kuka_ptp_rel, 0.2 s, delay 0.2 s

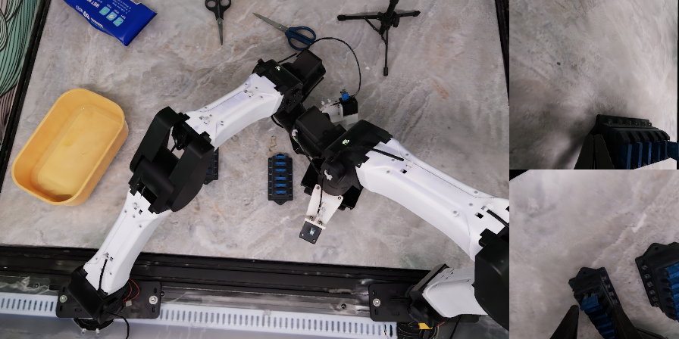R joints 41 91 60 -58 -3 -113, 201 -117 63, 0 5 -100, 44 90 4, 30. L joints -42 145 119 -56 44 27, 297 -126 19, -39 -57 -72, -83 -12 55, 0. Camera -2 -5 845, 31 3 -95, 1 -100 -3

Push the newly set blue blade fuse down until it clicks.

R: PTP_REL {A1 0.17, A2 -0.02, A3 -0.05, A4 0.05, A5 0.03, A6 0.15}
R: GRIP(29.1)
L: PTP_REL {A1 0.02, A2 -0.29, A3 -0.60, A4 0.60, A5 0.05, A6 -0.35}
